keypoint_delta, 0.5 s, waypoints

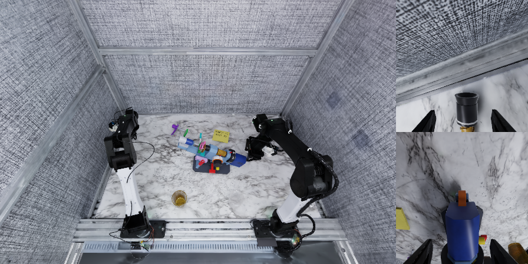R 260 739 451, -25 97 2, -9 -1 -100, 61. L -460 818 589, -60 80 1, 29 21 93, 60. Camera 878, 0 78 63, 100 0 0

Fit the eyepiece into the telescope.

R500501500500500506499500497 L486525497505498506507508516
